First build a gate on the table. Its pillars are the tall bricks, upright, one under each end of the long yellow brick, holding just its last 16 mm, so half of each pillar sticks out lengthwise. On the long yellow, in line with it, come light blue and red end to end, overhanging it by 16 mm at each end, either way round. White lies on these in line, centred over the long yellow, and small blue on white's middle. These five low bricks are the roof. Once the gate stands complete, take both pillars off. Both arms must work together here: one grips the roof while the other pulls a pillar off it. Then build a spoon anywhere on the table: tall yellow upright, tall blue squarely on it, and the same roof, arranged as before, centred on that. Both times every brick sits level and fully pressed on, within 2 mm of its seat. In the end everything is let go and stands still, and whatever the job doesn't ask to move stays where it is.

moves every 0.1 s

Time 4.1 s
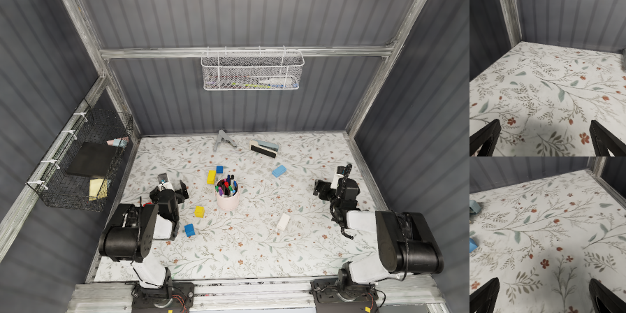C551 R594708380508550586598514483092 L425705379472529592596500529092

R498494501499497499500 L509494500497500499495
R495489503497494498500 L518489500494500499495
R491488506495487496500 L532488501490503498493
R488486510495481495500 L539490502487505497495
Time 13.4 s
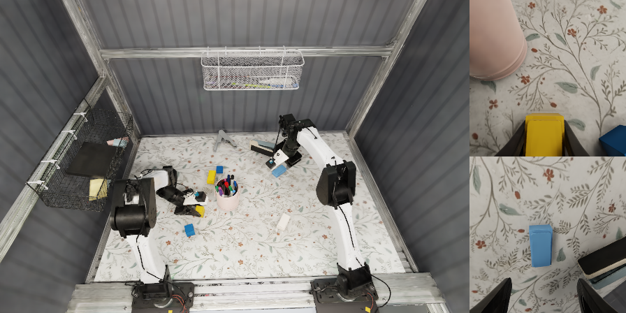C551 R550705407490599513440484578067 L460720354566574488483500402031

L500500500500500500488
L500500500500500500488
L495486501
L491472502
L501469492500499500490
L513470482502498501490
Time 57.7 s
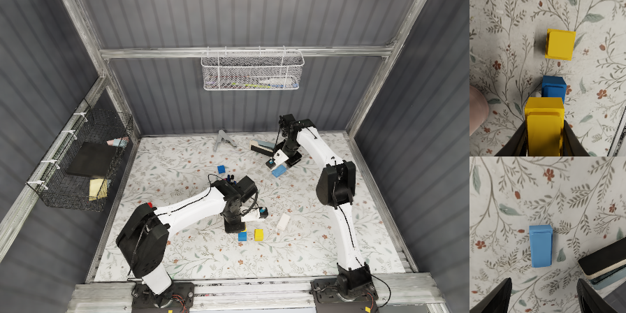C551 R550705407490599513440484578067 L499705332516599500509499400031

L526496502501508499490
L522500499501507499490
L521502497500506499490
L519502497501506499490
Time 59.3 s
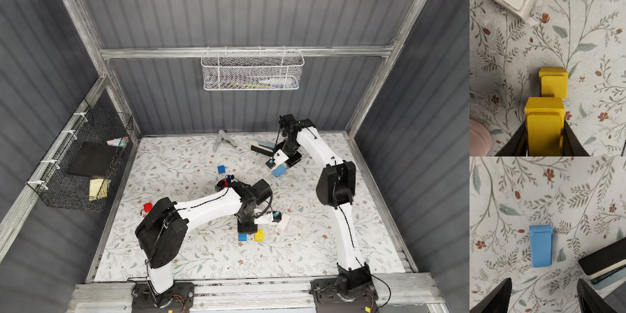C551 R550705407490599513440484578067 L509709331516599499500499400031

L503501496
L502500497
L501499499
hold
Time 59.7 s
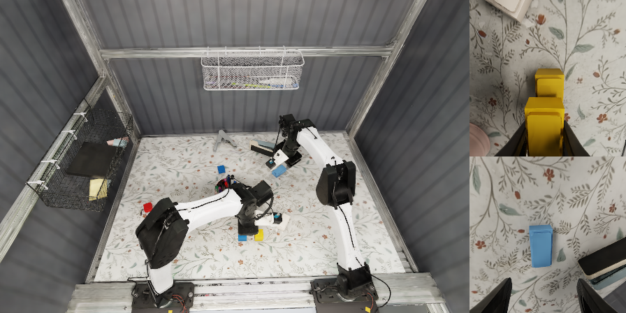C551 R550705407490599513440484578067 L510710331516599499499499400031

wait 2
R497513499497500497500 L502503498500499500490
R495523498494501495500 L503506496
R495525498494501495500 L503507496
R495529495493501495492 L503505497
R497524493494501495492 L502503500
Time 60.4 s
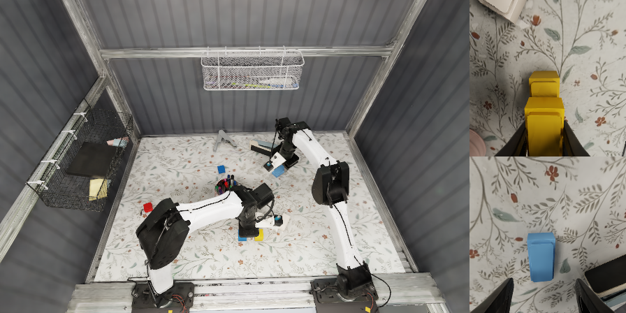C551 R549712407493599508440490579062 L511711329517599499499499400031

R497520496496501496495 L501502501
R497518497497501497500
R497516498498501497500
R497513498
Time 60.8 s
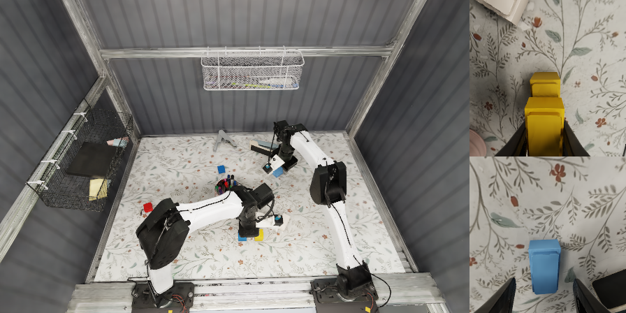C551 R549715407495600506440492580059 L511711329517599499499500400031

R497515498
R497518497
R497518498
R497516499
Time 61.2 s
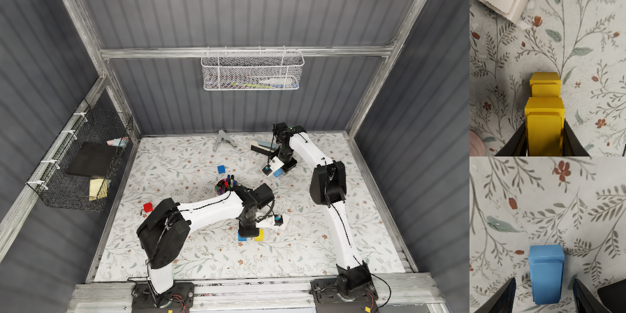C551 R549718406496600505440493580059 L511711329516599499500499400031

R497512499
R497510498
R497508498
R497506498
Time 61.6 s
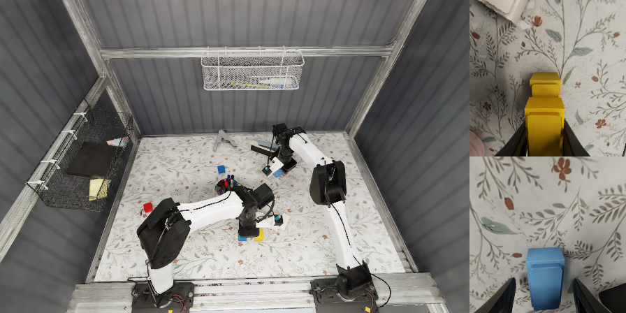C551 R549720407496600506440493580059 L511711329516599499500499400031

R497506498
R497507497
R498506497
R499506498
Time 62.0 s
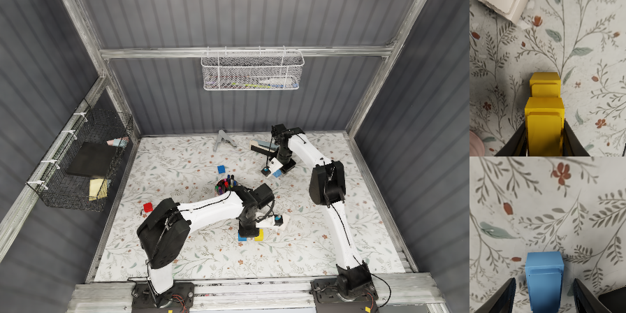C551 R548720406497600506440494580059 L511711329516599499500499400031

R500504499
R501503500
hold
hold
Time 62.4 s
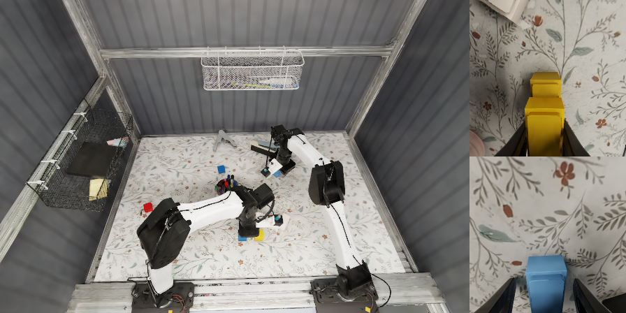C551 R548721406497600505440495580059 L511711329516599499500499400031

hold
hold
R500499501500500500460 L500503499499499501490
R500499501500500500460 L499506499
R500499501500500500478 L499507499499499502490
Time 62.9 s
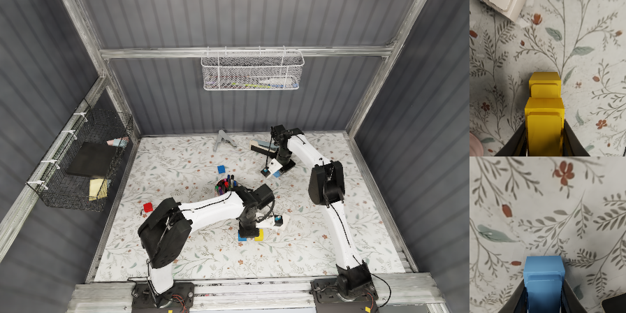C551 R548721406497600505440494580031 L511712329516599499500499400031

R500499500500500500487 L499507499
R500499500500500500487 L499508499498500502490
R500499500500500500487 L498509498498500503490
L497510498498500503490
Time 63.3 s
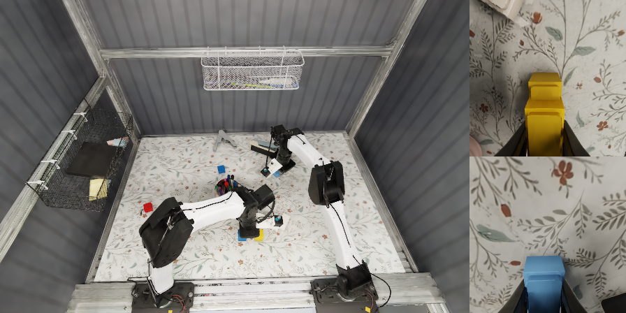C551 R548721406497600505440494580031 L511713329515599499501499400031

L495510497498500504490
L492511495497500505490
L492511495497500505490
L490512494497500506490
L488514493496500507490
L486515492496500507490
L484517491496500508490
L482518490495500509490
L480519489495500510490
L478521487494500511490
L476523486493500512490
L475525485493500513490
L473526484492500514490
L471528483492500515490
L500500500500500500490
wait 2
L498501499
L497501499500500501529
L497501499500500501529
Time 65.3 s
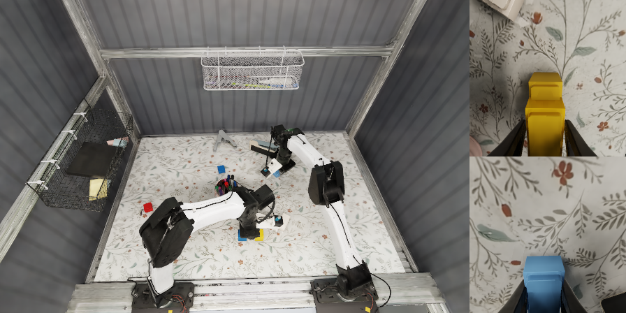C551 R548721406497600505440495580031 L511713329515599499501499400049

L497501499500500501520
hold
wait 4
L499485500
L499470500
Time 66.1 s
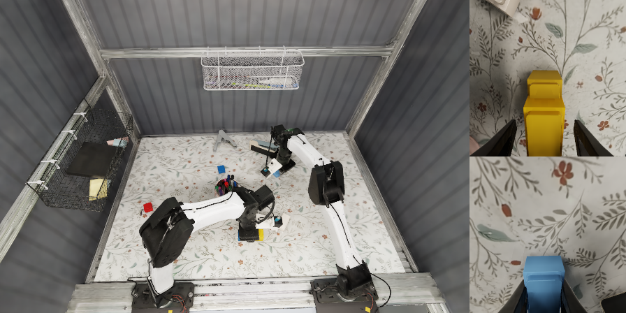C551 R548721406497600505440495580031 L510713329513599498501498400059

L501469501
R500485500501500500490 L493465503501495496500
R500470500503500501490 L481465502502489494500
R498466486498503498490 L468471502502482492500
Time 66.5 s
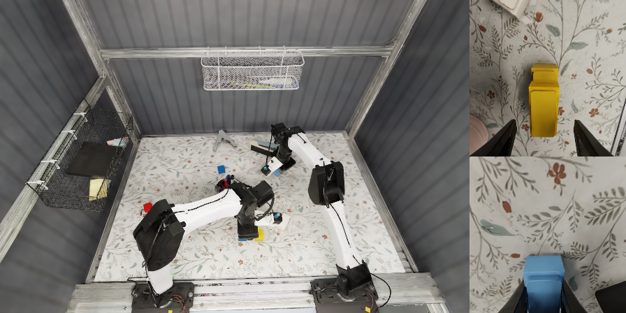C551 R548718407497600506441494580031 L508705329515599500505499400059

R497467471492506495490 L459481504502477490500
R495471458492508496490 L462491505502477490500
R493478449494510497490 L472494507502479490500
R495484445496511498490 L481492509503482489500
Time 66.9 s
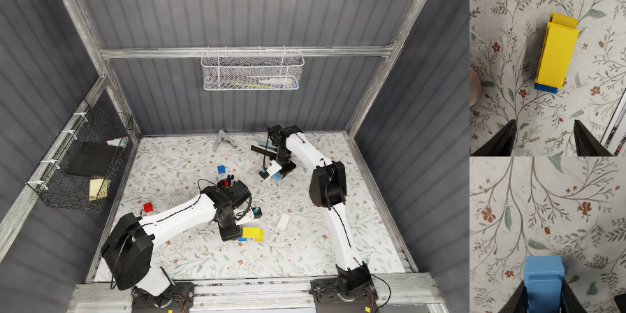C551 R547714393503600494446507584031 L493704328518598505526500403059

R494479471504509501490 L491491509503487490500
R490477480508510503490 L489491509504487490500
R489481477507511503490 L487492508504486489500
R489484464505512502490 L480493508504483489500
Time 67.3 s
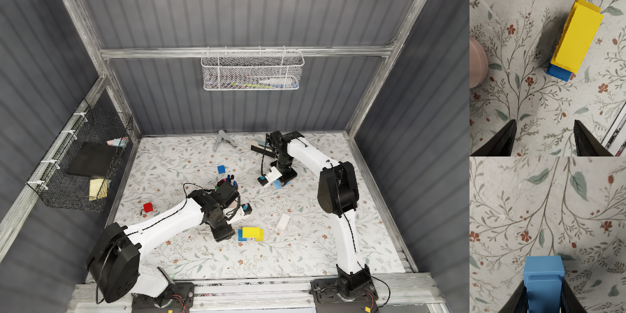C551 R546711382503600494454507588031 L486704329522597510539500408059

R489484475505509502490 L488491508504487491500
R487481476506510503490 L489491510505488491500
R486481475506512503490 L487493511505487490500
R486483463504513502490 L479494510506484490500
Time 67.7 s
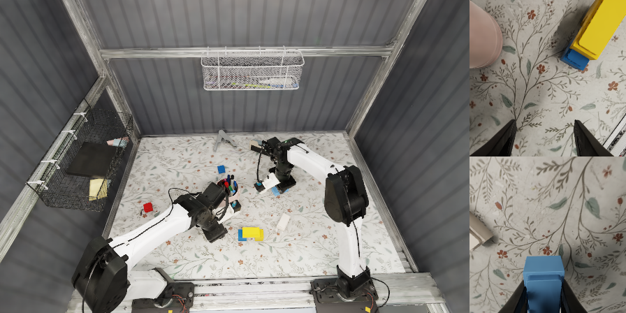C551 R542708372503600495462505592031 L479704330525596515551501414059

R487483473504510502490 L487492509505488491500
R485483474504511502490 L489491511506488491500
R485484473504513502490 L486493512506487491500
R482484463503515502490 L479494512506484491500
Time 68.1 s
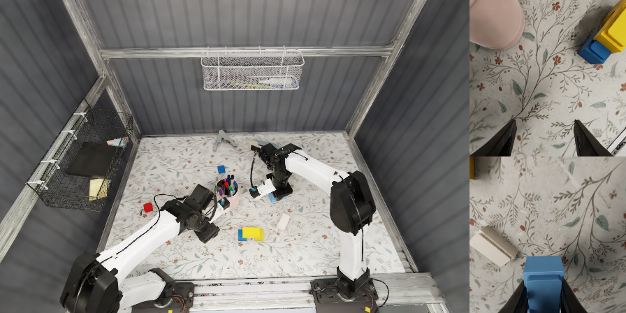C551 R537705362503600496471504596031 L472705331526594522563501422059

R485484472503512502490 L486492510506488492500
R484484474504512502490 L487492512507488492500
R483486472503514501490 L485493513507488492500
R479487464502514501490 L478494514508485492500
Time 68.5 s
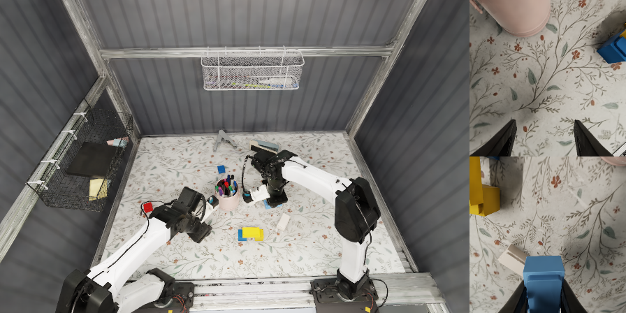C551 R531702353502600498480502598031 L465705332526592529573501431059

R483487471502511501490 L486492512507489493500
R485487472501512501490 L487492513508489493500
R484488471501514501490 L484493514508488493500
R479488465501514501490 L477494515509484493500
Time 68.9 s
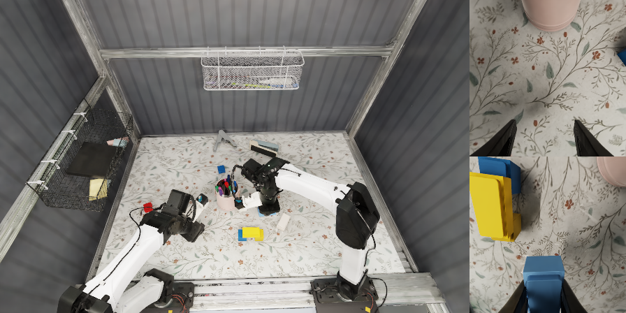C551 R524700344503600498490502599031 L458705334524590536581501442059

R484488472502510501490 L485492513508489494500
R487494474502510501490 L481492516510487494500
R488501476502511501490 L474493519511483493500
R491507479502508502490 L463494522513478493500
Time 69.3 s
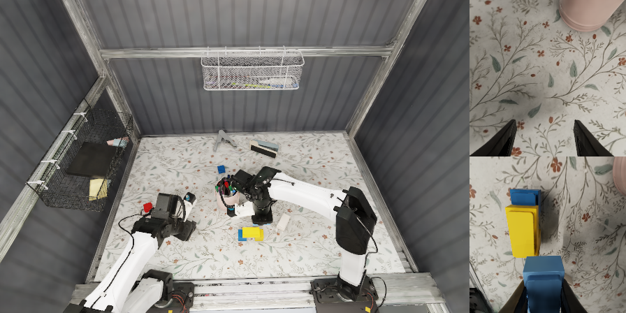C551 R519701335505600498497502600031 L449706336520588544590501457059

R491510482502505503490 L461493524514477494500
R495504493503504504490 L462491527515478495500
R495497500503503505490 L461491528516478496500
R495493502503502505490 L474489524514485497500
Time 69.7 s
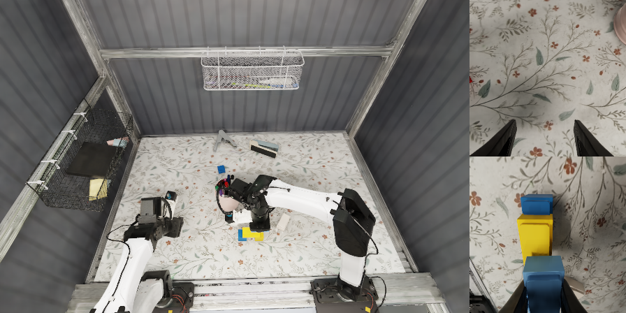C551 R518704332505600497501503600031 L436708340509584554598501482059

R496493501503501504490 L473489524515485498500
R497493500503501504490 L468488526515482498500
R497493500503500504490 L473489523513485499500
R498494500502500504490 L468489525514483500500
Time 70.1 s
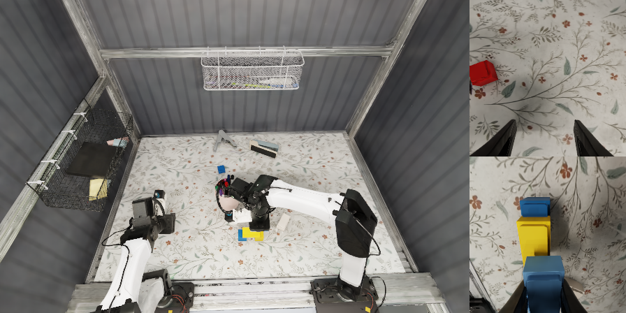C551 R517703332503600499502501600031 L428709344501580561600500497059

R499496500 L464489526515481501500
L468489522513484502500
L467487523513483503505
L468486523514484503505
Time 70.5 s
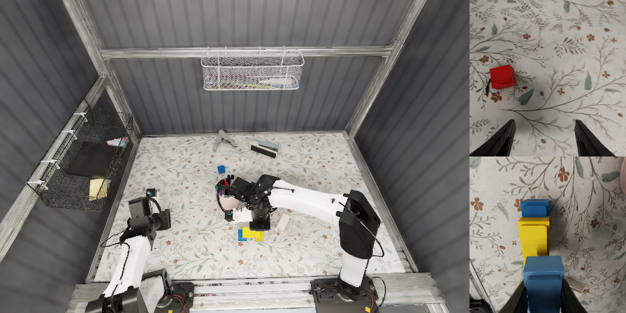C551 R517702332501600500501500600031 L421710347492576564599500512062

L466487522513483503500
L472488518511486503500
L475485518511488504500
L477485516511490504500
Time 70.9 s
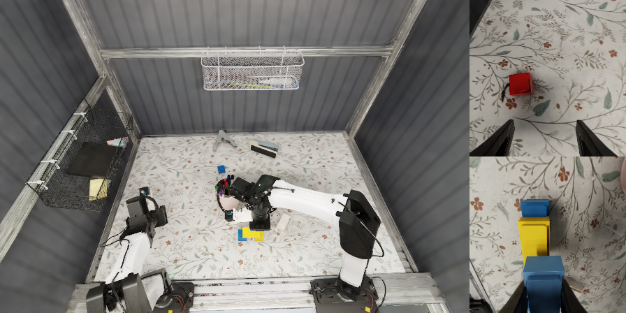C551 R517702332501600500501500600031 L415710350483573566597501524063

L477486515510490504500
L479487513510491503500
L481488513509491503500
L483487511509493503500
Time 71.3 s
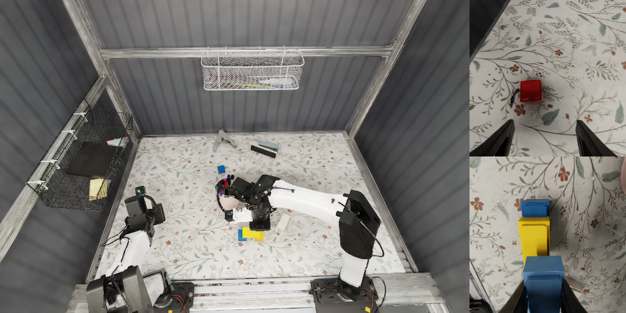C551 R517702332501600500501500600031 L411710352478571567595501530063

L484488511508493503500
L483487511508493503500
L484488510508493503500
L486487509507495503500
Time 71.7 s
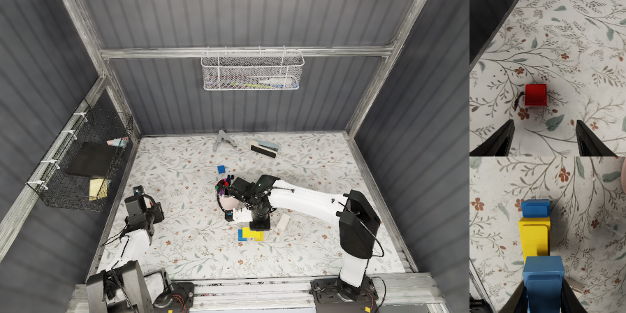C551 R517702332501600500501500600031 L409711353475570567594501534063

L488486509507496503500
L490487508507497503500
L491488508506497502500
L491488507506497502500
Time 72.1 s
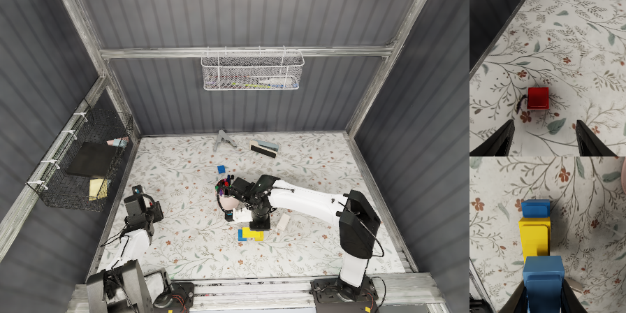C551 R517702332501600500501500600031 L408710354473569568594501535063

L492490506505497502500
L495491505504498502500
L497494504503499501500
L499496502
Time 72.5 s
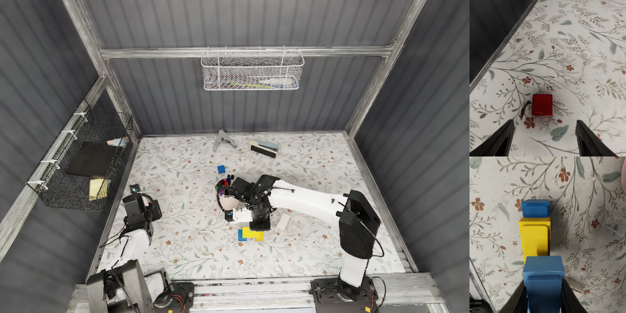C551 R517702332501600500501500600031 L407708355471566570593501538063

L500498501
hold
hold
R495503496 L494502508500501500500
R490505492 L487504515500502500500
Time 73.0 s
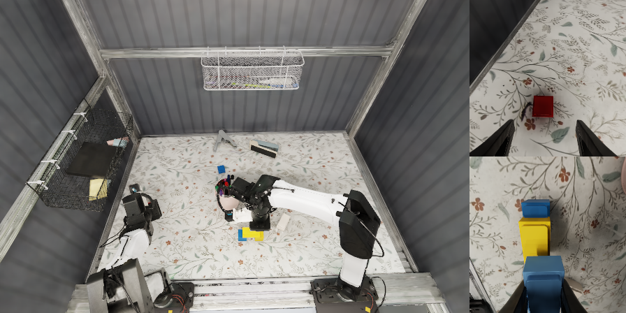C551 R517702332501600500501500600031 L405709355470566569592501539063

R490509492 L486513518
R490511493 L491514519502504500500
R493512496 L498510516503505501500
R495511498 L500509513504505501493
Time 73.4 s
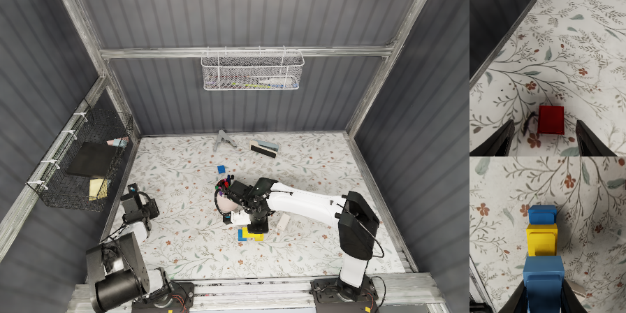C551 R515703330500600500501500600031 L401714359470567568592501539062

R496509498 L501508510503504501493
R496508498 L502512506502504501500
R496507498 L503513503501504500500
R497506498 L504513501500504500500
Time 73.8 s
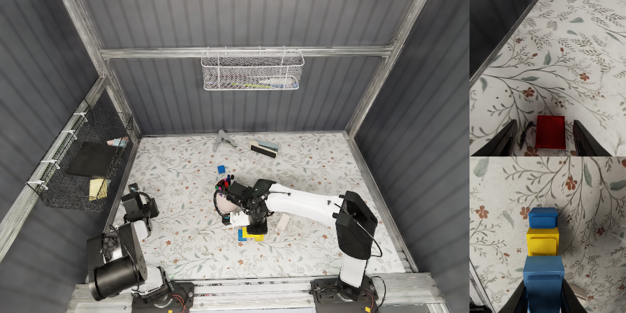C551 R514705330501600500501500600031 L400717361470565570592501539057

R499504499 L504510501500503500500
L504510501500503500500
L505512500499503500500
L505514499498503499500
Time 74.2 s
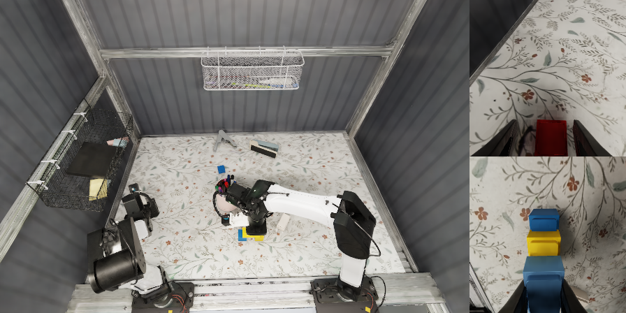C551 R514706330501600500501500600031 L400718362470564570592501539057

L505512498498503499500
L506509498499503499500
L506507497499503500500
L506507497498503499500
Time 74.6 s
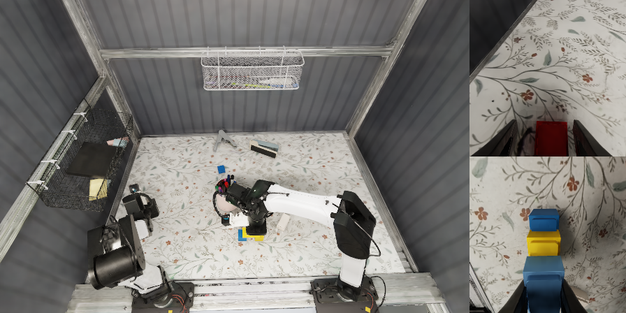C551 R514706330501600500501500600031 L400719363470564571592501539057

L506508497498503499500
L506508497498503499500
L506507497498503499500
L505505498498503499500
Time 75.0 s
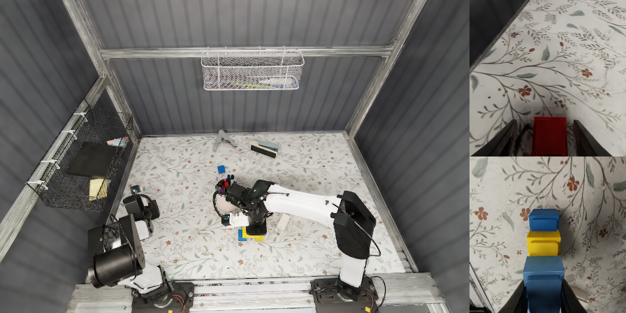C551 R514706330501600500501500600031 L401720362471565570593501537057

L503502500
L502501500
hold
hold
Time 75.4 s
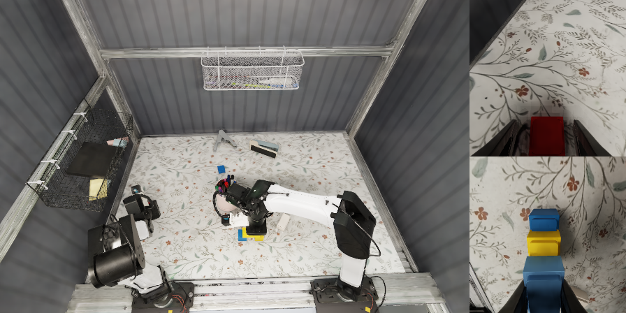C551 R514706330501600500501500600031 L401720362472565571593501536057

hold
R500502500500500499490 L499501499500499500461
R500505500499500498490 L499500499500499500461
R501507500 L499500500500499500480
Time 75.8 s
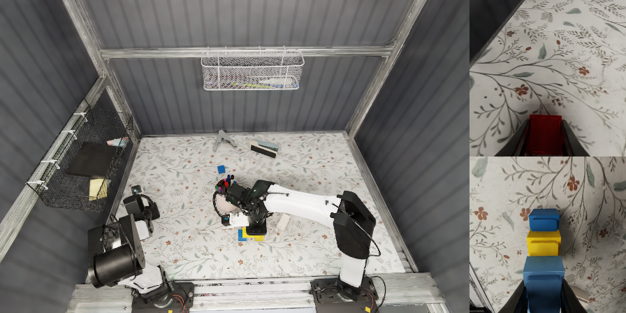C551 R514706330501600500501500600031 L401721362473565570593501536031

R501508500 L499500500500499500488
R501508500499500497490 L499500500500499500488
R501509499499500497490 L499500499500499500488
R502510499498500497490
R503512498498500496490
R504513498498500496490
R505514497497500495490
R506514497497500495490
R507515496497500494490
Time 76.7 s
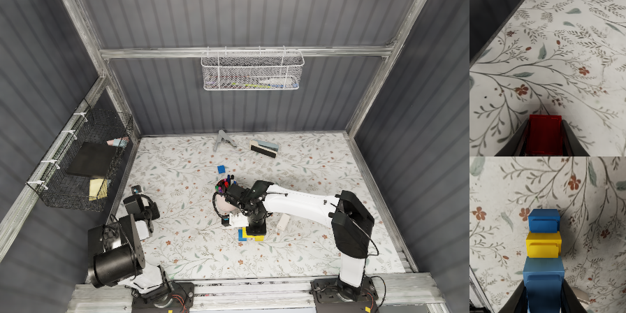C551 R514707330502600499501501600031 L401721362473565570593501536031

R508515495497500494490
R509515495497500494490
R510516494497500494490
R511518494496500493490
R512521493496500492490
R514523492495500491490
R515525491495500490490
R516528490494500490490
R518530490494500489490
R500500500500500500490
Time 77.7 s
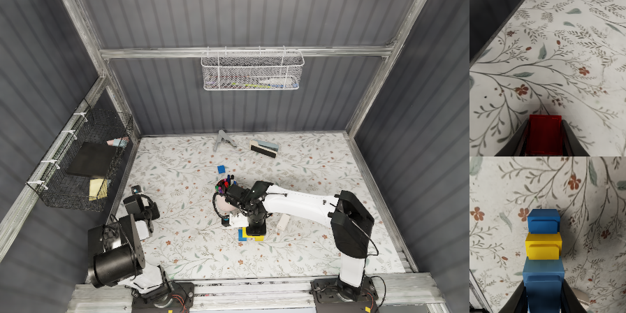C551 R514707330502600500502500600031 L401721362473565570593500536031

R500500500
hold
hold
R501502499500500499530 L502491497500505500490
R501502499500500499530 L503482494500510500490
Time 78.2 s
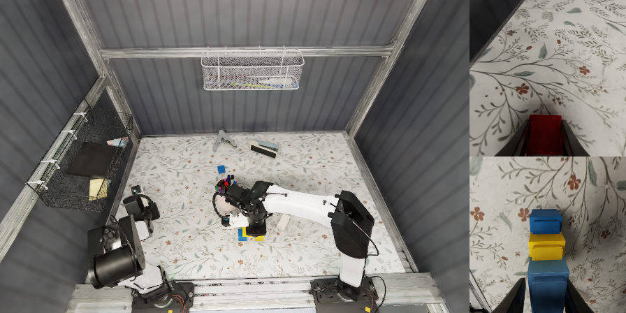C551 R514707330502600500502500600049 L401720361473566570593500536031

R501502499500500499521 L511473490500518500490
L520468490500525500490
R500486500 L534475490499530499490
R500471500 L544481491499533498490
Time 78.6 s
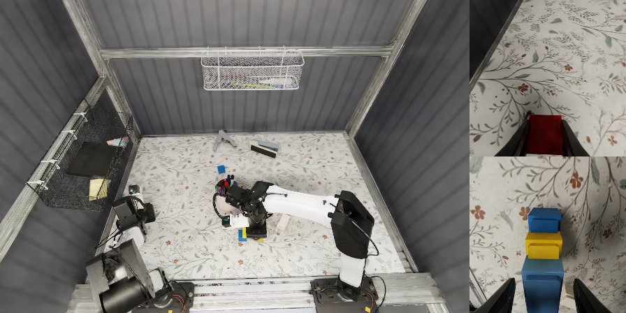C551 R515706329503600499501501600060 L405711357485565575598501519031

R499471501 L537490494499526498490
R503470501500505501500 L539492494499525498490
R510473497500510499500 L543491493500526499490
R510477497500510500500 L536490495501522499490
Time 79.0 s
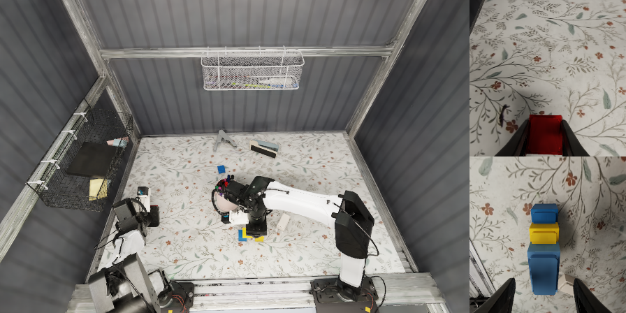C551 R515701329505600498505502600060 L414710354501566575600500499031

R511479499501515502500 L541489494502524499490
R514484499502520503500 L545491491501526499490
R513487500502517503500 L539492493501522499490
R515491499501520502500 L542491491501524498490
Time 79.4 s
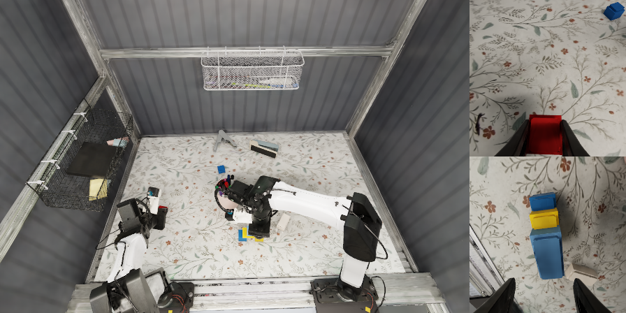C551 R518699327505600498519501598060 L424708351514566574598501480031

R515493501502523503500 L545492490501525498490
R513494502502519503500 L539492492501522498490
R512493502502521503500 L541489491502523498490
R511493503503523504500 L543488490502524498490
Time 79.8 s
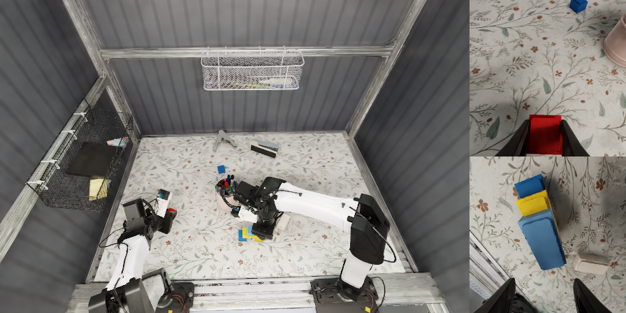C551 R523699326505600498537500593060 L435708348528567568593500462031

R510494503502519504500 L537487492502521498490
R512493503503521504500 L539485492503523498490
R511493504503523504500 L542483492503524498490
R509494504503519504500 L536482494504521498490
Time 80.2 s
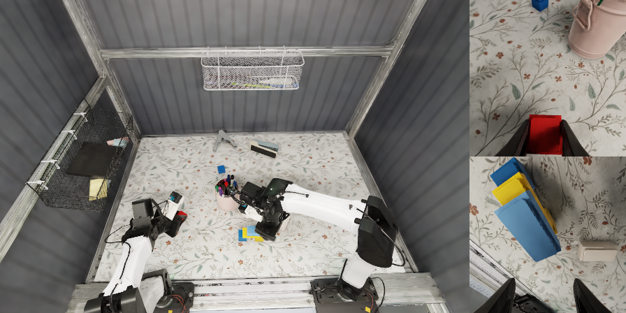C551 R527700325505600498554499584060 L446707345541568561583499445031

R510494505503521504500 L538481493504522497490
R510495506503523504500 L540481491503524497490
R509495506503519504500 L536483493503521497490
R509495507503521504500 L538483492503522497490
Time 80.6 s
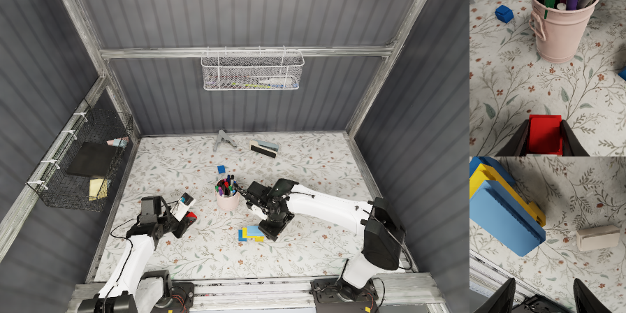C551 R531700326505600498568499573060 L455705342552568552572499430031

R509495508503522504500 L541484490502523497490
R508495507502519503500 L536484492502520497490
R508495509503521503500 L537483492502521496490
R508496510503523503500 L540483490502523496490
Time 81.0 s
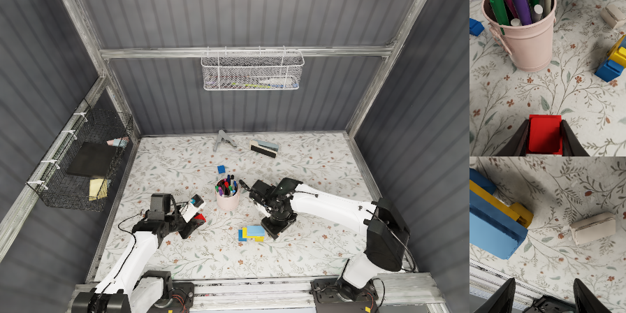C551 R534701327504600497580498559060 L465703339560568542558499418031

R507496509503519503500 L535484491502520496490
R508496511503520503500 L538483490502522496490
R507496512503522503500 L540483489502523496490
R506496511503519503500 L536484491502520496490
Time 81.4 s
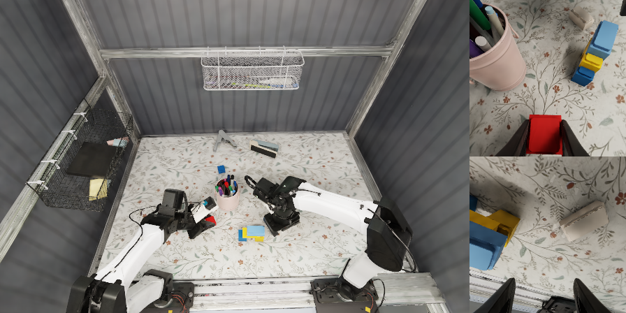C551 R536702329504600497590497543060 L476702336567568529540499408031

R506496513503520503500 L537483490502521495490
R507497514503522503500 L540483488502523495490
R506497513503519503500 L535483490501520495490
R506498514503521503500 L537484489501522495490
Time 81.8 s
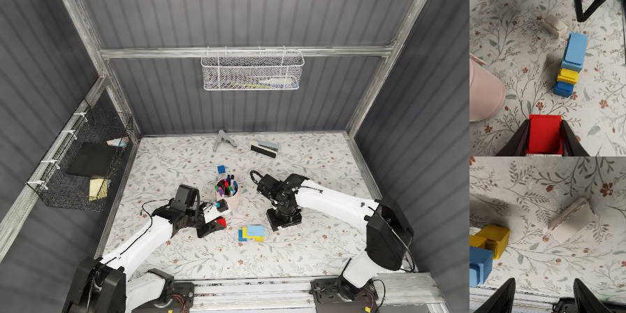C551 R538703331503600497597498526060 L485700334572568516524499403031

R506499515503523502500 L539485487501523496490
R508500517503526502500 L543493487501523496490
R508502518503527501500 L539500488501518495490
R506502514502521501500 L526501493501512495490
